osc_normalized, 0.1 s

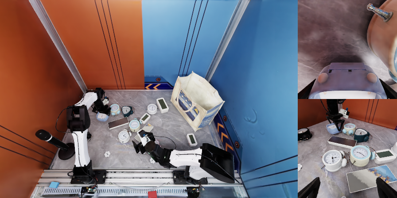R 202 3 134, 72 60 -35, 64 -77 -1, 93. L 446 319 38, -1 0 -100, -20 -98 0, 89. Camera -120 -59 901, 65 0 -76, 0 -100 0

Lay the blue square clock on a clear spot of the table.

[0.000, 0.000, 0.000, 0.000, 0.000, 0.000, -1.00, -0.028, -0.054, 0.096, -0.003, -0.007, 0.082, -0.03]
